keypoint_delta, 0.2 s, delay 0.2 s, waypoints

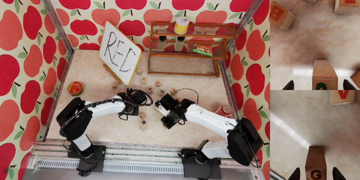R 174 884 312, -10 99 11, 76 0 65, 48. L -49 898 387, -3 95 31, 100 5 -5, 67. Camera 955, -1 86 51, 100 1 0

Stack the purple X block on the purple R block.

R464466534485496524506496511 L487453509517492508508502509
